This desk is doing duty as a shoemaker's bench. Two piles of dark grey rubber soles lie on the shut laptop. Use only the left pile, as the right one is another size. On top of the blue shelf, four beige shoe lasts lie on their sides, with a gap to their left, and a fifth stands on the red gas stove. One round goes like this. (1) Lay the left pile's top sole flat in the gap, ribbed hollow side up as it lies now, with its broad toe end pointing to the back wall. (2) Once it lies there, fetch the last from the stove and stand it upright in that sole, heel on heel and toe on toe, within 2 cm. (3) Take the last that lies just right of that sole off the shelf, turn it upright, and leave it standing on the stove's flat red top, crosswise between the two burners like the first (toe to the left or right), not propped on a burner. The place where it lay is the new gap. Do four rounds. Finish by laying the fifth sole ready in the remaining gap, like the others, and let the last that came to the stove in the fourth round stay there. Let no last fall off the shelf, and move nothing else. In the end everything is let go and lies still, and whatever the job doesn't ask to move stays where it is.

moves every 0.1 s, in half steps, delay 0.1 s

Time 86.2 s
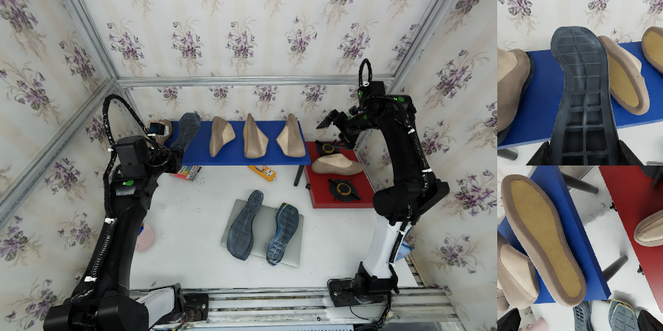C549 R579628395463582543565556449094 L438618371514540591599498485053

R617612528450588514500 L477518505499488502490
R610610522453584511500 L477520505499488502490
R595598513459574509500 L479518505497488503490
R587592511463566509500 L484510504499492502490
R575588505466556506500 L490504502
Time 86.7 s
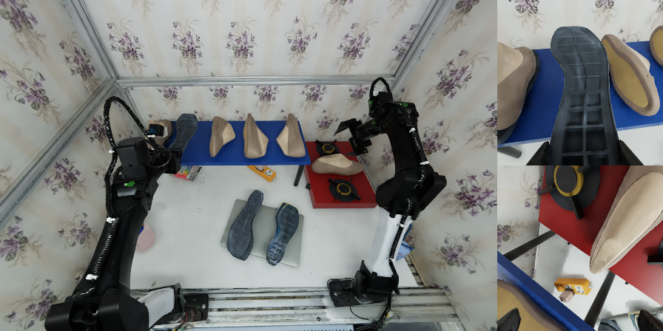C549 R598642399475589537525543413094 L436621372509541591600500490053

R566580501470550505500
R553566498476540503500
R542560496478532501500
R530556497482520500500
R520552497484512500500
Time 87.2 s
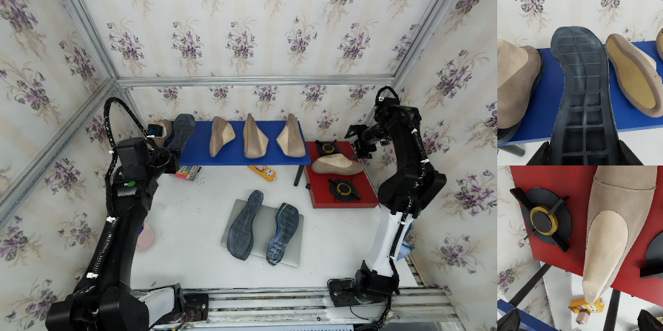C549 R607648400480592534503535407094 L435621372508541591600500491053

R514544497485506499500
R511540495487504499500
R511540495487504499500
R511538495487504497500
R509536494489502498500
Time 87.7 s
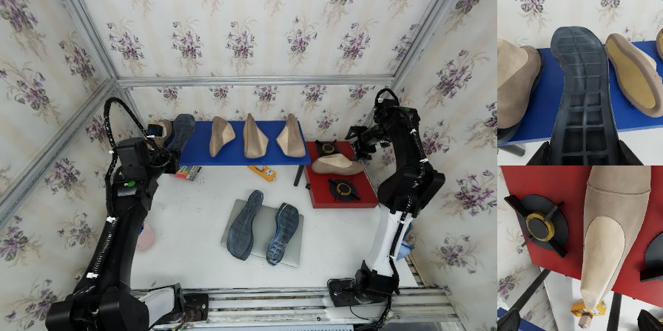C549 R608650400481592533500533406094 L435621372508541591600500491053

R507528494491502498500
R503512493
hold
hold
hold
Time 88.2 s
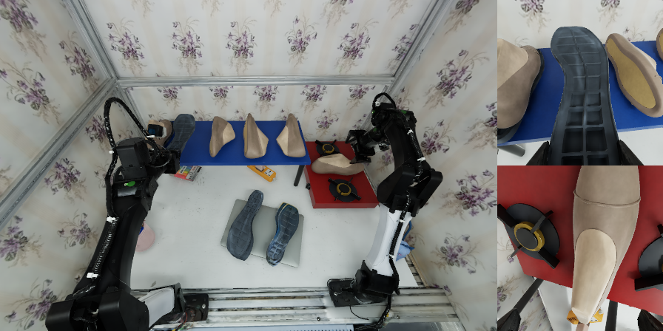C549 R609654399482594529500530405094 L435621372508541591600500491053

hold
L500506525
L497514548
L496528579498500500490
L496532597
L494524592
L498512580509500502490
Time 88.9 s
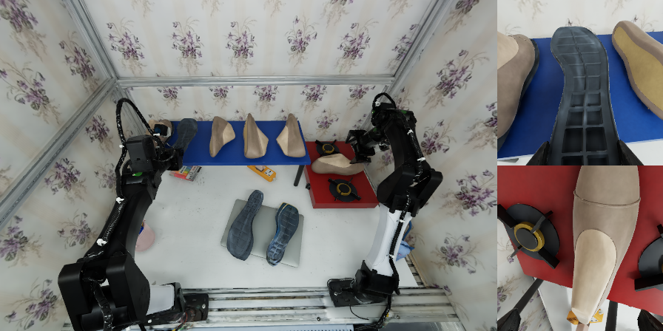C549 R609654399482594529500530405094 L434632384509547588600498491053

L499508560511500504490
L499506549513500503490
L500514537511500504490
L502528526509500504490
L504540516
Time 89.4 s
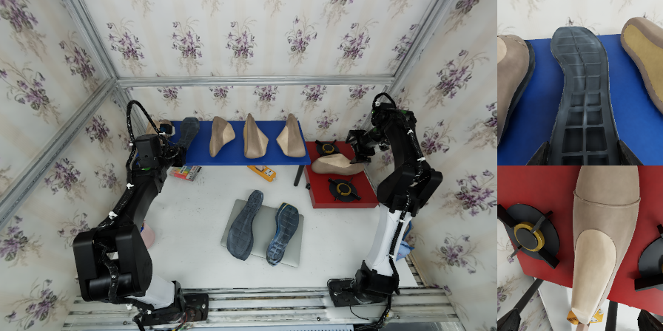C549 R609654399482594529500530405094 L433637391509543590600499490053

L505546511
L505528511
L505512511
L505500511
L504502509
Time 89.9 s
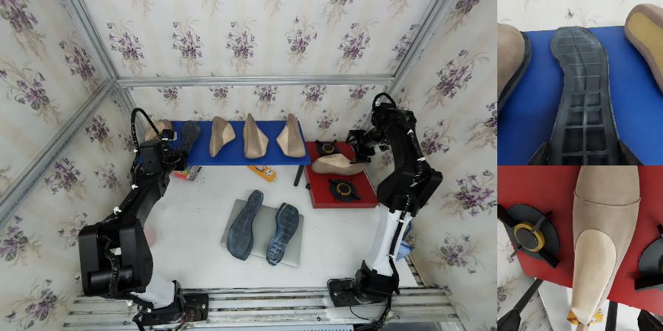C549 R609654399482594529500530405094 L433642392509543590600499490053

L506506507
L506508507
L503508505
L501508504
L497504503
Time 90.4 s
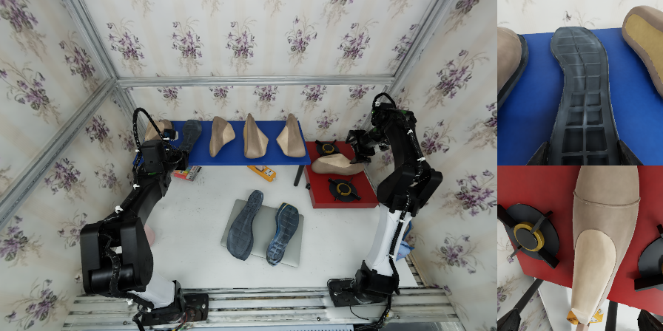C549 R609654399482594529500530404094 L434643392509543590599500490053

hold
hold
hold
hold
L500498500500500500522
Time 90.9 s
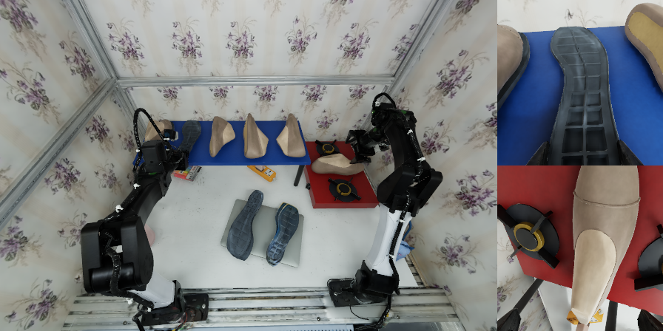C549 R609654399482594529500530404094 L433643393509543590600500491053

L500498500500500500522
L500498500500500500519
L501512494493500497500
L502518491491500498500
L502518491491500498500
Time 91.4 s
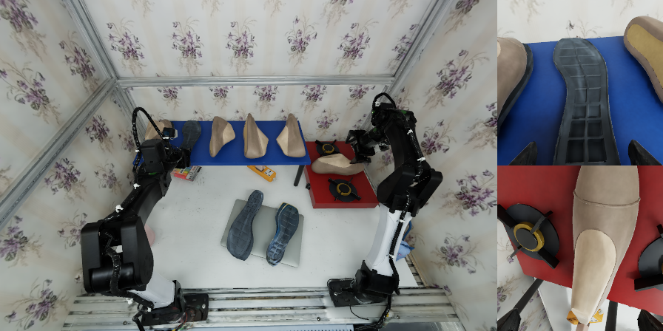C549 R609654399482594529500530404094 L433640394508539592600501491074

L502498475491500498500
L505478458493500497500
L515438433496502501500
L525406412500504502500
L572416422507518511521
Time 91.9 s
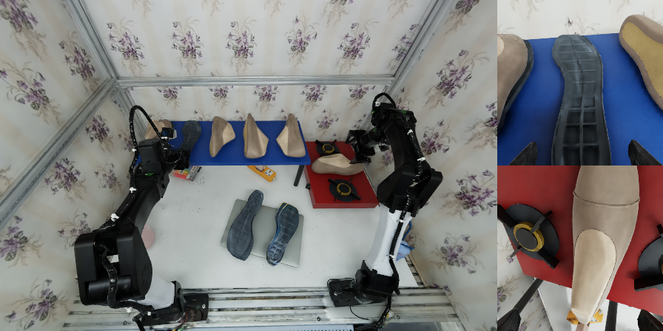C549 R609654399482594529500530404094 L435633386509540591600501490074

L618442442510530518521
R508520498492500502500 L652478465514538525511
R516540496484500504500 L656508472515536527500
R522570499477502505500 L647516468519534528500
R527602502470502505500 L642502465527532527500
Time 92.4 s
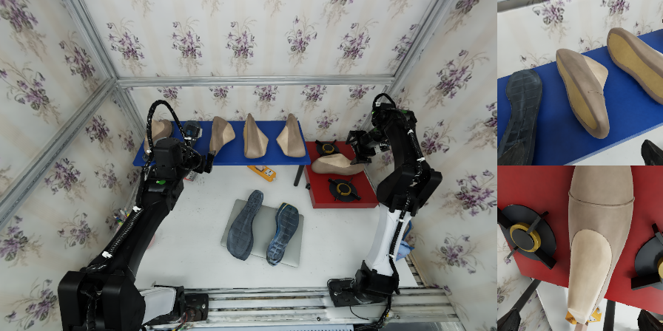C549 R609655399482595527499527404094 L463624378527534590593514467094

R513616501470500505500 L637484454534530523500
R497610503476498503500 L635474446539530520500
R489586507488496503500 L627472436539530516500
R489576513494496501500 L619474429538528514500
R490566517 L602476427537524510500
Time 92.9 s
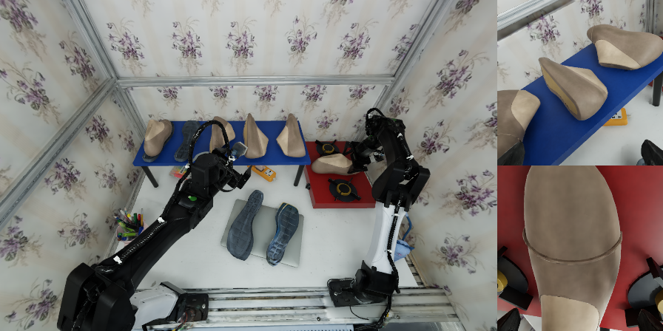C549 R612672398479597513496512401094 L495624366548524584577533446094

R488552521 L592478426534522506500
R488542517 L573478432531518503500
R489532513 L561478435529514502500
R490524510 L545482445525510500500
R492522508 L534484451520508499500
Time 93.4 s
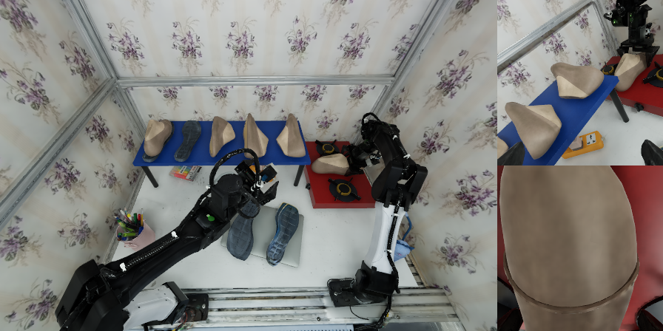C549 R611677400479597514497513401094 L518621349565511576563548439094

R491522504 L521488464516504498500
R493522504 L516492470512504499500
R494520501496500501460 L504496483508500498500
R498516500498500500460 L496500491
R500506500500500500460 L491502498
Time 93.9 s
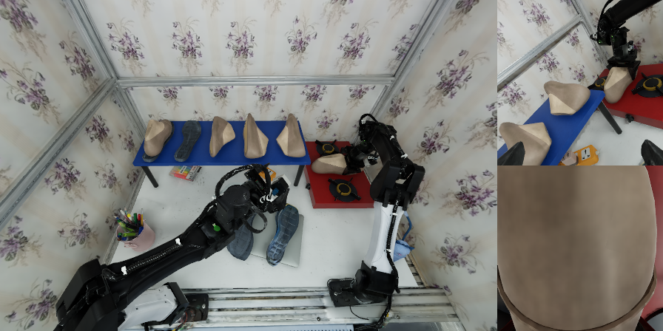C549 R610679400479597513498513401077 L522619344568506573560552440094

R500506500500500500460 L491504498
R500506500500500500460 L493504497
R500506500 L493506497
R500506500 L493504497
R500506500 L496502499
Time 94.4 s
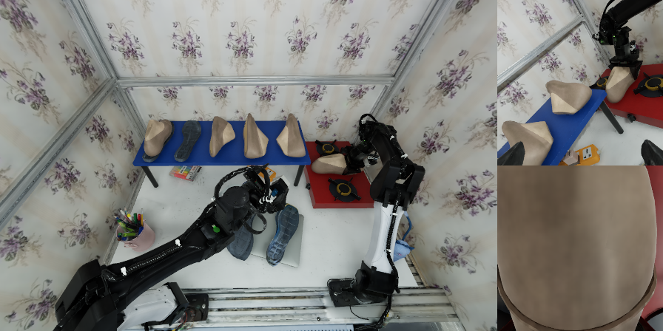C549 R610679400479597513498513401077 L522620343567505574561552441094

R500504500
R500504500
R500506500
R500506500
R500506500
R500506500
R500504500
R500504500
R500506500
R500506500
R501480496
R500456492
R502420483502500500490
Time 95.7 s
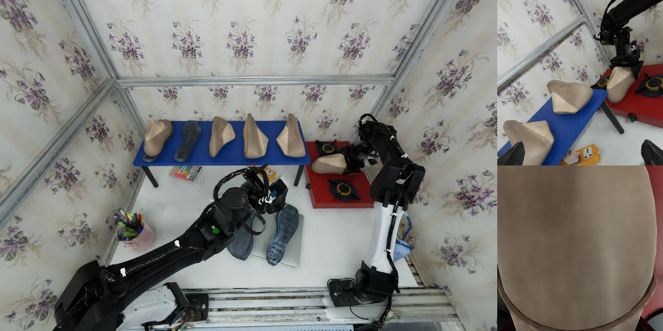C549 R610679400479597513498513401077 L521619343567504574562552441094

R503384477506500499490
R499348469516500496490
R494326464524498497490
R478302460536492496490
R464272459548488495490
